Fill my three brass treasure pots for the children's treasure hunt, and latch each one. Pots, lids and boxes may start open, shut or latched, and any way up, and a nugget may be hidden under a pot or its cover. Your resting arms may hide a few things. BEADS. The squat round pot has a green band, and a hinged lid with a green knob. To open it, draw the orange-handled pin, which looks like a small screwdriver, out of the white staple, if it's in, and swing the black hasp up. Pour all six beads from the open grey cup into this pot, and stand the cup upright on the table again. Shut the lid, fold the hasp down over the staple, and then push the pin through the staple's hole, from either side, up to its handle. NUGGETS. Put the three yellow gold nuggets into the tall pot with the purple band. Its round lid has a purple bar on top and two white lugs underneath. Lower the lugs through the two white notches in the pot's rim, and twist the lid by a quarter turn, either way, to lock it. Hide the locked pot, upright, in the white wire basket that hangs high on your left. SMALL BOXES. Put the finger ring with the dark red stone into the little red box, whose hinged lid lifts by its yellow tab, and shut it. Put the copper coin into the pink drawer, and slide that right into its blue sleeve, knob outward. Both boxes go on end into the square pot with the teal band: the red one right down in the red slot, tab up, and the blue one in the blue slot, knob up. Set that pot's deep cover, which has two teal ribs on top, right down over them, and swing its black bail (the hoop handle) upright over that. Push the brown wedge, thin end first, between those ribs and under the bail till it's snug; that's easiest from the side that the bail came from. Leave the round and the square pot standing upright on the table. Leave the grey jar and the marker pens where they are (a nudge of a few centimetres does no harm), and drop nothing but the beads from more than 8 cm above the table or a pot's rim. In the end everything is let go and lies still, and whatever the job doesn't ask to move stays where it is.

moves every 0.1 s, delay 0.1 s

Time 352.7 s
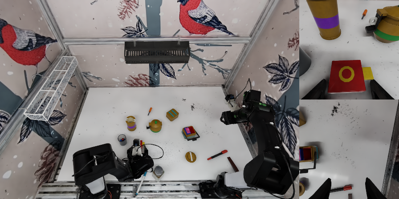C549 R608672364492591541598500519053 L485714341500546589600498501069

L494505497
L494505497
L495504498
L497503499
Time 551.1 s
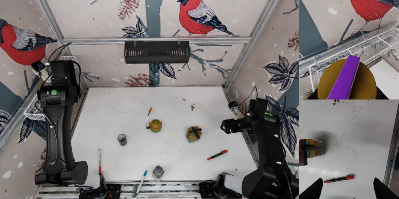C549 R608672352492591540598500519080 L394607360419543541547504588059

L452478498509485506490
L457481496508489506490
L458480498508491506490
L470479501508494506490
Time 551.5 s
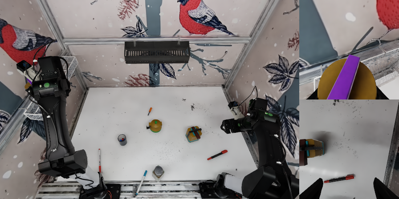C549 R608672352492591540598500519080 L380609359414543528533504594059

L481477502508496506490
L491475501509498506490
L493473499510497507490
L493474497510497507490
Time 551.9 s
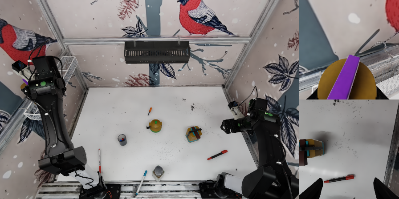C549 R608672352492591540598501519080 L376610360414543526532505595059

L492474497509496507490
L493476495508496506490
L495480494507496505490
L496487495504497504490
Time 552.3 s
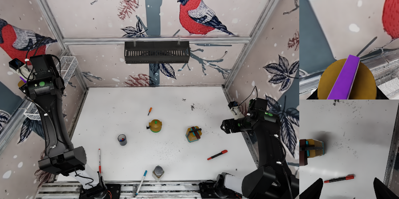C549 R608672352492591540598501519080 L375606361412539528531501595059

L498495497502498502490
L499498497
L500500497
L501501498
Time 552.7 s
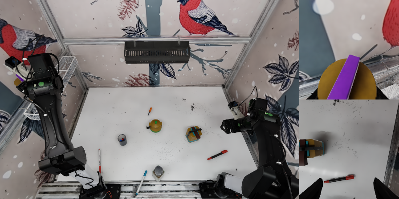C549 R608672352492591540598501519080 L373603360411536527529499596059

L501502498
L501502499
L501502499
L501503500
